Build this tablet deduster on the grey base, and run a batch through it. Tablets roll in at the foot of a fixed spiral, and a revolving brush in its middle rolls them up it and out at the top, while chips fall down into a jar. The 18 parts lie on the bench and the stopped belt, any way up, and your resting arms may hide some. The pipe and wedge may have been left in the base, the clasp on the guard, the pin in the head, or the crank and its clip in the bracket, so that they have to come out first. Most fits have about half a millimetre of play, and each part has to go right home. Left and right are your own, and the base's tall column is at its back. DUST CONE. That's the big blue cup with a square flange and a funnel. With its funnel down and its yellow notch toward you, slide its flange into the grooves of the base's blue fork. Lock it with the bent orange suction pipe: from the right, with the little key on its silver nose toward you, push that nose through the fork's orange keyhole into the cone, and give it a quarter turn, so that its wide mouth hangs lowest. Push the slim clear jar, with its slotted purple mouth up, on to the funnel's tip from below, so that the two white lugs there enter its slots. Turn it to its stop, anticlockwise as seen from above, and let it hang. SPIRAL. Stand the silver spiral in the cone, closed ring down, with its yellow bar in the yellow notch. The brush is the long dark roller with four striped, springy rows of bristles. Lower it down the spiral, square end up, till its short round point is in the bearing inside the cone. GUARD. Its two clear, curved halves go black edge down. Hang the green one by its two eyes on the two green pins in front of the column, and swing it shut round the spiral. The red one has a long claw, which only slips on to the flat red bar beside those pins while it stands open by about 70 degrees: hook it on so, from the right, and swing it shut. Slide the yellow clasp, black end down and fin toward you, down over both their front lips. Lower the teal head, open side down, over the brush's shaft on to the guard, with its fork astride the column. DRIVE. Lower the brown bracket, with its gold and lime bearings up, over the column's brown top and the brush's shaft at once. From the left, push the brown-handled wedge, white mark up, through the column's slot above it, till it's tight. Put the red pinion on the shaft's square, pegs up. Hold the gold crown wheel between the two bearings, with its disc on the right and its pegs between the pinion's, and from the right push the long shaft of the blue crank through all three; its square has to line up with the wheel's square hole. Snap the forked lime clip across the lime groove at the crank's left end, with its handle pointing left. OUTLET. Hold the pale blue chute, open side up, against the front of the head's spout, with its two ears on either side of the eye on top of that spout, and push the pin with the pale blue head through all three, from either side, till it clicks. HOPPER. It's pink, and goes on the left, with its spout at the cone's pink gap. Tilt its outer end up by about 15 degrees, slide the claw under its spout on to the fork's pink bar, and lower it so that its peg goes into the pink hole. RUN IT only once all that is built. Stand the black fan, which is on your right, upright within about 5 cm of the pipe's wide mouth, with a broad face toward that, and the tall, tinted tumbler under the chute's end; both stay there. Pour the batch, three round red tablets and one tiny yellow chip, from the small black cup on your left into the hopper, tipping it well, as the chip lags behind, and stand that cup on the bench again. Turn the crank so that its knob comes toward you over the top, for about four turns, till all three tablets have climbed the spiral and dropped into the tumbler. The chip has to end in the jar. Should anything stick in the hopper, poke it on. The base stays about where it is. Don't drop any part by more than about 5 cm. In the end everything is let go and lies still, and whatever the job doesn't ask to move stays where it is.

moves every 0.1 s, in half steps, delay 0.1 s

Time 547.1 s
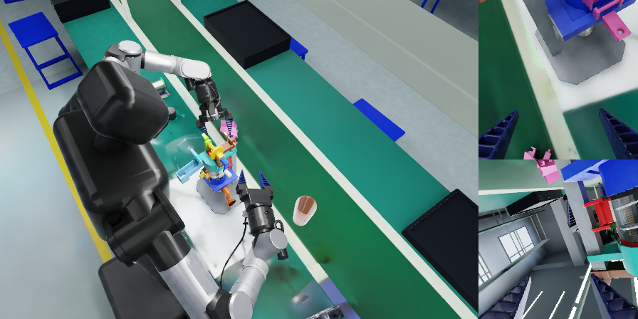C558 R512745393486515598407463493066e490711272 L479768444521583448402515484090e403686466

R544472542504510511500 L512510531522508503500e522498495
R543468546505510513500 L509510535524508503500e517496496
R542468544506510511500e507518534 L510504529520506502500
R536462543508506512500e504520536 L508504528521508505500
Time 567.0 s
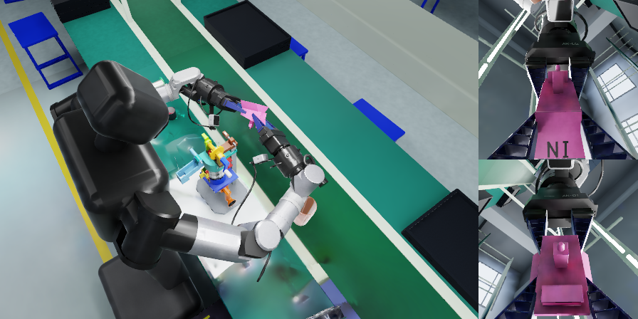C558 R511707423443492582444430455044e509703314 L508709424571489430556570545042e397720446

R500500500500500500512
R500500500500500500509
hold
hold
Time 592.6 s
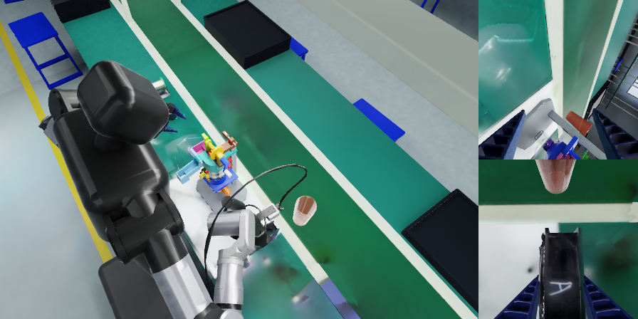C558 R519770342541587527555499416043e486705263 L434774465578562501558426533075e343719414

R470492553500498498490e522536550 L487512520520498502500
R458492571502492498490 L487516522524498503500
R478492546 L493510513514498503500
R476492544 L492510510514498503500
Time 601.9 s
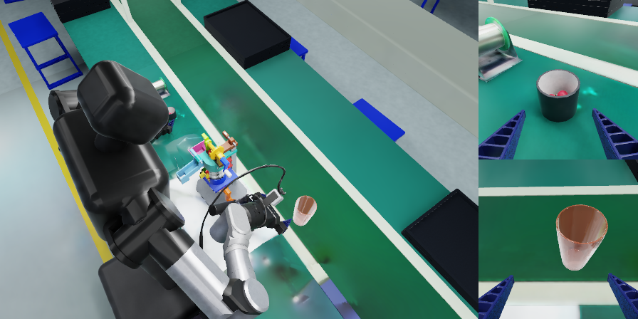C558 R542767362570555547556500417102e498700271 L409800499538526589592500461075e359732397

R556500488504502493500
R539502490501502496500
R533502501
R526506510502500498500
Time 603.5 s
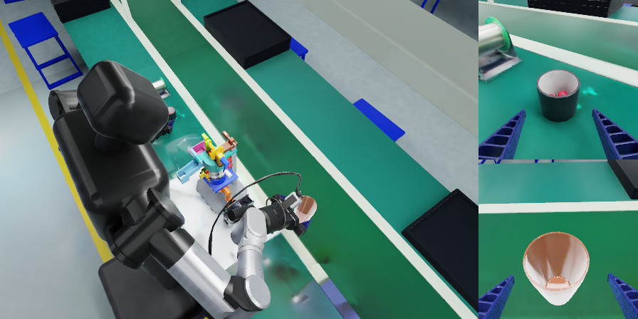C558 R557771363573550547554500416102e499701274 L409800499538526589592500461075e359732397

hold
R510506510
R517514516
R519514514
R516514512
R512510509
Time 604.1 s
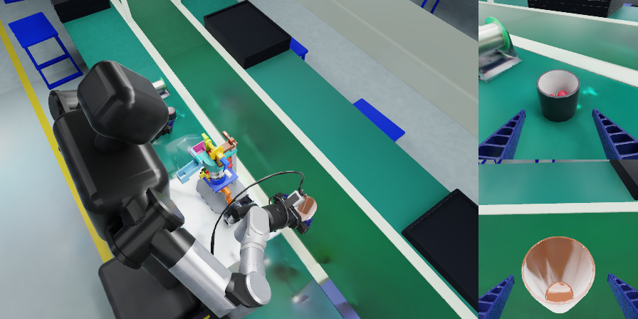C558 R560773366573550547554500416102e500703276 L409800499538526589592500461075e359732397

R508508508
R507508506
R507506508
R507506506
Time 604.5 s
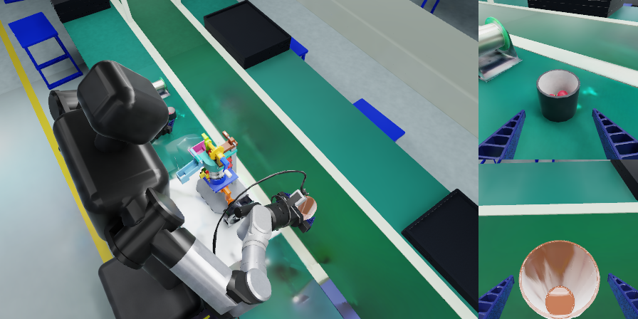C558 R562775367573550547554500416102e500704278 L409800499538526589592500461075e359732397

R507506506
R505506503
R502504502500500500462
R500502502500500500462
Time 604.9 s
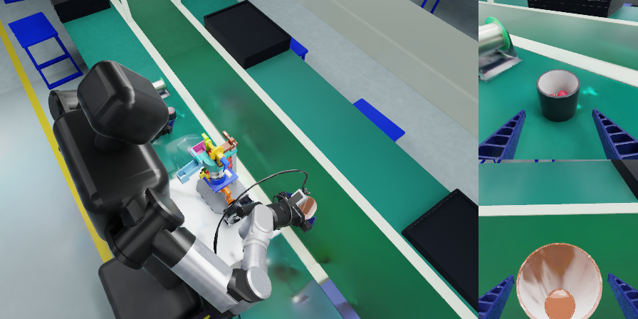C558 R563776368573550547554500416089e500705279 L409800499538526589592500461075e359732397

R500500502500498500475
R500500500500500500486
R500500498500500500485
R498500500500500500485
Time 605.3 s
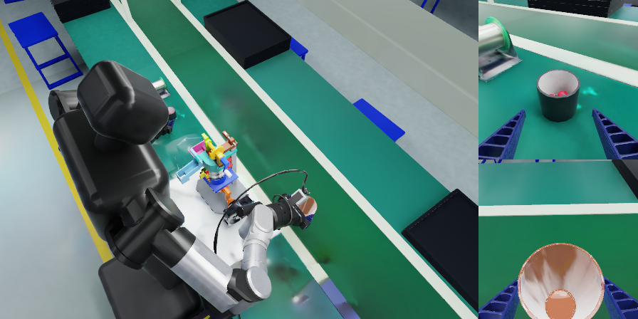C558 R563776368573550547555500416079e501704279 L409800499538526589592500461075e359732397

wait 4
R500476500
R500454500
R488436497500496498490
R471432494502492498490
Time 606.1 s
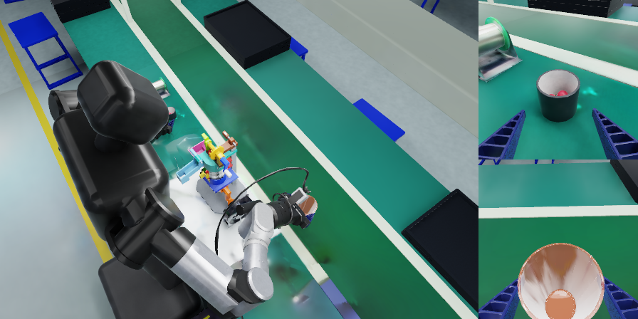C558 R562769367572550548555500417079e501700276 L409800499538526589592500461075e359732397

R450460485502488500490
R437490480500486500490
R430506474500486502490
R456504484500492502490
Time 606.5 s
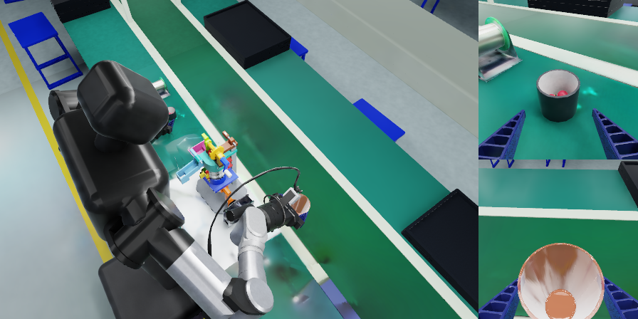C558 R549764363567550554563500422079e499694268 L409800499538526589592500461075e359732397

R456502484500492500490
R443500481500488498490
R430508472500486502490
R456504484500490502490
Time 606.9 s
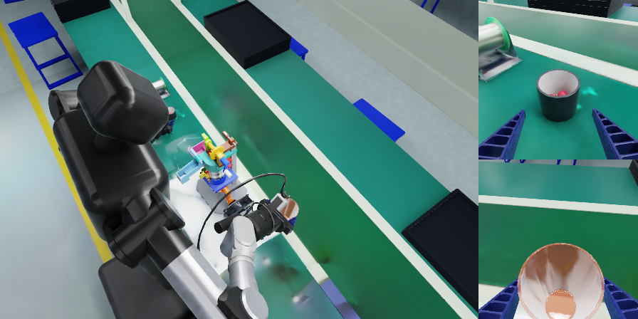C558 R539764359564549559568500427079e496692263 L409800499538526589592500461075e359732397

R457502482500490500490
R443500479500488498490
R430508472500486502490e485476476
R456504484500492502490e494482489
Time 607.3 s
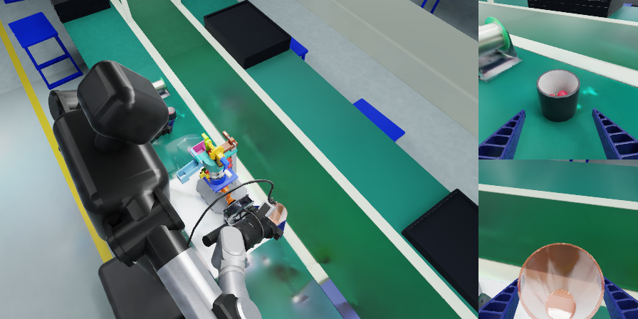C558 R528765355558549565574500433079e492688257 L409800499538526589592500461075e359732397

R457504482498492502490
R443502479500488500490
R430508472500486502490
R457504482500492500490
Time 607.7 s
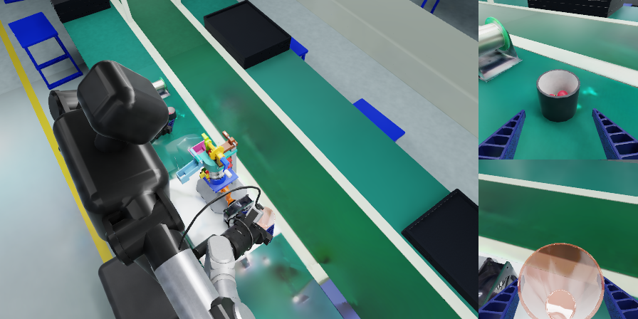C558 R518765351553549569579500439079e490685254 L409800499538526589592500461075e359732397

R457504482500492500490
R443502479500488500490
R429508470498486502490
R457504482498492502490
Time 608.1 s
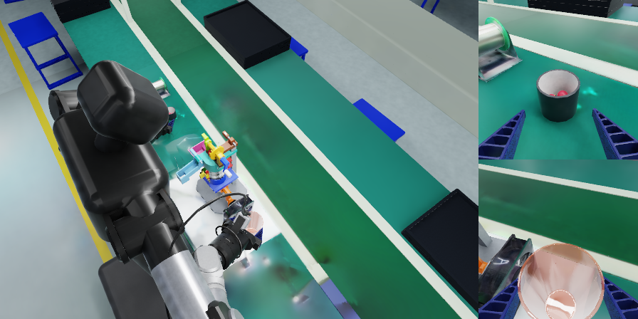C558 R507766347548549573584499445079e486682251 L409800499538526589592500461075e359732397

R457506482500492502490
R443502479500486500490
R429510470498486502490
R461506481498492500490
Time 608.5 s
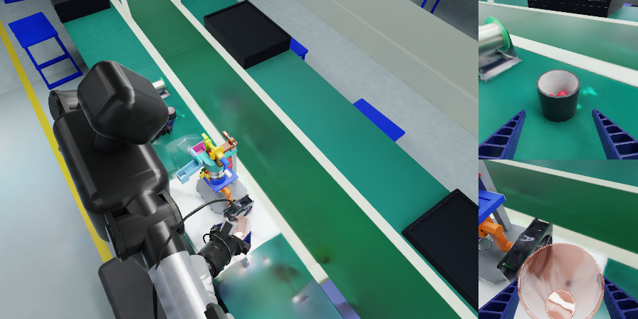C558 R495767343541550577588500453079e483679249 L409800499538526589592500461075e359732397

R460506487500490500490
R443502488500484500490
R440508483498484502490e500494500
R442506493498482500490e505498503
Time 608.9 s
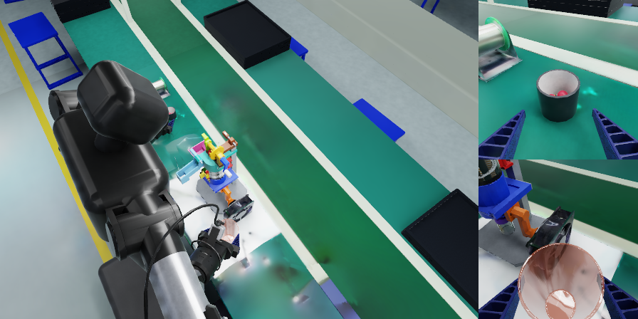C558 R484767341532550581593500463079e482678248 L409800499538526589592500461075e359732397

R434504504500476500490
R454504504500482500490
R460504514500480500490
R447502529500472500490
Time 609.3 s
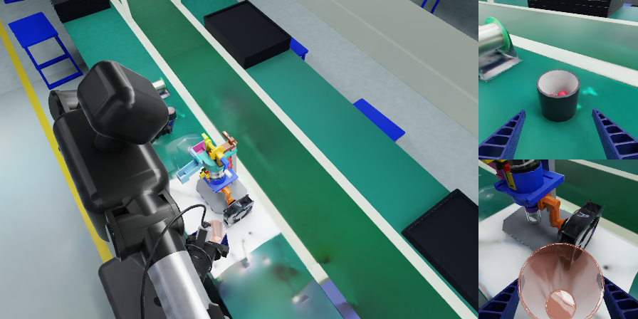C558 R474768342521550584597500475079e483679248 L409800499538526589592500461075e359732397

R444500543500468500490
R449496554502466498490
R475496538502480498490
R479496540502480500490
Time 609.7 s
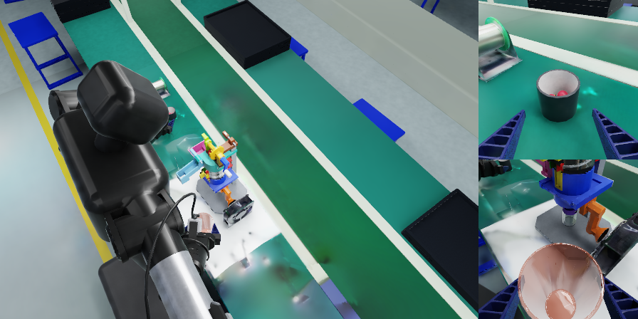C558 R464768350504550587600500496079e485682250 L409800499538526589592500461075e359732397

R466498554500470500490
R478492546502478498490
R478490546502480498490
R467496556500474500490
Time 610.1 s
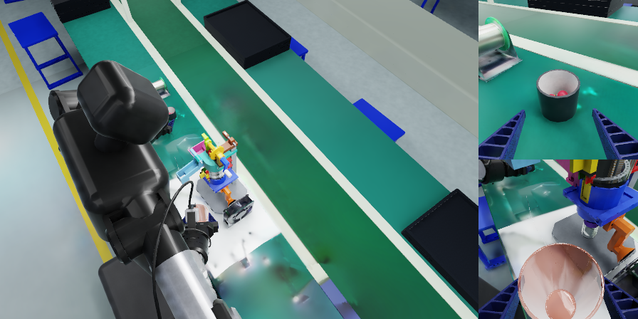C558 R458768360487551585599500515079e490687256 L409800499538526589592500461075e359732397

R472490553504478501490
R475488550502482498490
R471488557500482500490
R468482563502482500490
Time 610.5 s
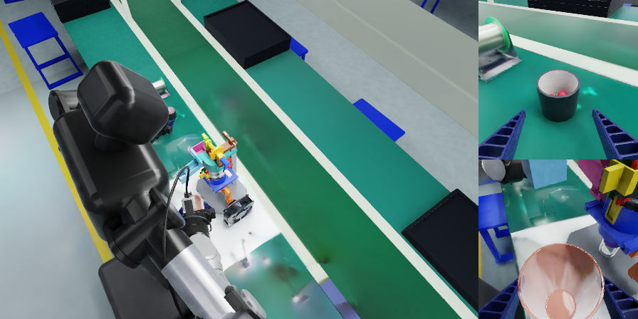C558 R452766371475550583596500528079e499692267 L409800499538526589592500461075e359732397

R472484561502484498490
R472488561502486498490
R475490556502488498490
R486494534500492498490
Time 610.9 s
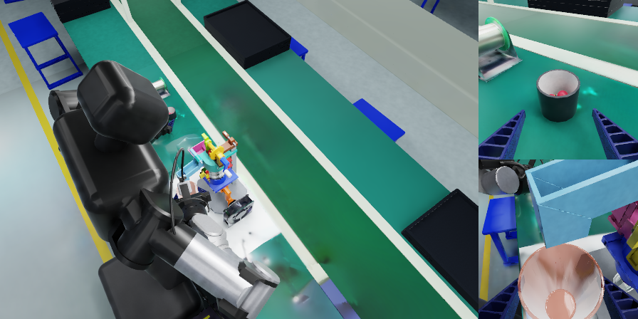C558 R447764382469550581593500536079e506695279 L409800499538526589592500461075e359732397

R497512516
R499528506
R499530504
R499522506
